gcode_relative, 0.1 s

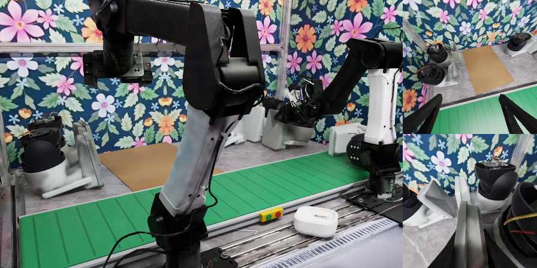R 455 -383 127, 93 -6 -36, -13 -98 -18, 39. L 334 294 315, 79 -22 -58, -27 -96 0, 96. Camera -436 544 411, 81 -51 -27, -53 -85 1

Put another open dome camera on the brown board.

T1 G91 G1 X0.6 Y0.0 Z9.1 A-1.5 B-0.3 C0.0 S0.0
T2 G91 G1 X0.0 Y0.0 Z0.0 A0.0 B0.0 C0.0 S96.2
